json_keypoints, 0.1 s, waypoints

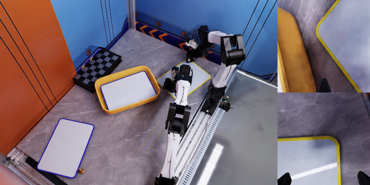R 230 -495 53, 31 2 -95, -37 -92 -14, 88. L 277 -204 48, 63 -11 -77, -72 -45 -52, 0. Camera -39 547 1175, 31 -47 -83, -84 -54 -1
{"right": {"points": [192.8, -497.3, 167.1, 250.5, -445.5, 60.7, 210.4, -545.2, 45.7]}, "left": {"points": [201.5, -190.7, 140.5, 269.4, -208.2, 42.6, 283.9, -199.2, 53.0]}}

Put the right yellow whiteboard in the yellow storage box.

{"right": {"points": [186.4, -499.6, 170.8, 237.9, -436.2, 67.2, 206.6, -539.4, 46.7]}, "left": {"points": [200.2, -190.8, 139.9, 267.7, -208.4, 41.7, 282.2, -199.3, 52.1]}}
